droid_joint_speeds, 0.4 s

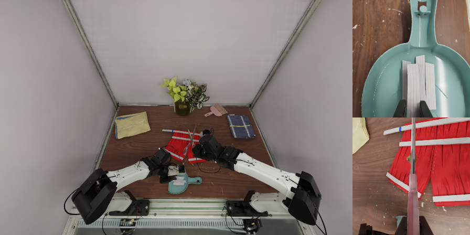R joints 48 77 56 -28 6 55, 258 -40 167, 51 41 -75, 0 -88 -48, 9. L joints -42 77 31 -21 27 43, 148 72 46, -4 -58 -81, -100 1 4, 12. Camera -98 64 895, 63 0 -78, 0 -100 0

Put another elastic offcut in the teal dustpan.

[0.00, 0.00, 0.00, 0.00, 0.00, 0.00, 1.00, -0.01, 0.07, -0.03, 0.09, -0.01, 0.01, 0.91]
